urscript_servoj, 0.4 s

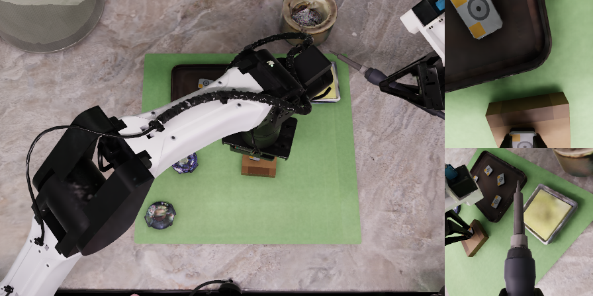R joints -11 105 72 -55 -51 -43, 349 -240 124, 17 76 -63, 60 -58 -54, 18. L joints -50 132 106 -65 0 -36, 277 -43 32, 0 0 -100, -26 -97 0, 17. Camera 0 5 859, 32 1 -95, 0 -100 -1
servoj([-0.1883, 1.8323, 1.2520, -0.9683, -0.8938, -0.7564]) # right
rq_move(206) # right
servoj([-0.8793, 2.3069, 1.8586, -1.1280, 0.0066, -0.6356]) # left
rq_move(209) # left

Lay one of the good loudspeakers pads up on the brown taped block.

rq_move(255) # right
servoj([-0.8791, 2.3029, 1.8447, -1.1257, 0.0094, -0.6355]) # left
rq_move(228) # left
